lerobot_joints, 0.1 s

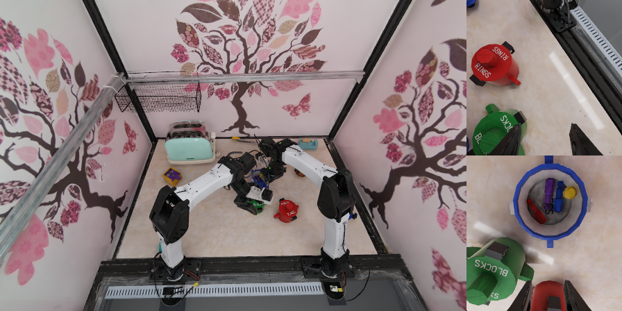R joints 30 115 102 -72 -1 0, 346 -105 120, 6 6 -100, 49 -87 -2, 34. L joints -44 104 89 -67 39 74, 191 -24 167, -34 -53 -78, -86 52 2, 48. Camera -139 68 879, 65 0 -76, -2 -100 -1
{"right_j1.pos": 29.8, "right_j2.pos": 114.9, "right_j3.pos": 101.5, "right_j4.pos": -72.4, "right_j5.pos": -1.1, "right_j6.pos": -0.5, "right_grip.pos": 36, "left_j1.pos": -44.0, "left_j2.pos": 104.2, "left_j3.pos": 89.1, "left_j4.pos": -66.6, "left_j5.pos": 39.2, "left_j6.pos": 74.1, "left_grip.pos": 50}

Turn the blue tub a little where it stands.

{"right_j1.pos": 30.2, "right_j2.pos": 115.9, "right_j3.pos": 100.5, "right_j4.pos": -69.8, "right_j5.pos": 0.2, "right_j6.pos": -1.5, "right_grip.pos": 36, "left_j1.pos": -44.0, "left_j2.pos": 104.3, "left_j3.pos": 89.0, "left_j4.pos": -66.5, "left_j5.pos": 39.2, "left_j6.pos": 74.0, "left_grip.pos": 51}
